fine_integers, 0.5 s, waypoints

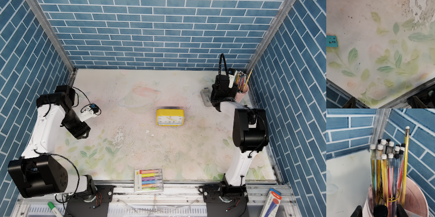R 530 -405 137, 68 -66 -34, -60 -75 27, 37. L 236 346 160, 0 1 -100, -65 -76 0, 63. Camera -98 -5 909, 52 -2 -85, 0 -100 2
53028,-40470,13710,21175,-5150,13213,3728,23552,34646,15979,-29417,10874,71,6329

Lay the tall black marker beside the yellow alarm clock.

53129,-40608,13609,21149,-5162,13262,3832,23540,34644,15979,-29427,10878,101,6442
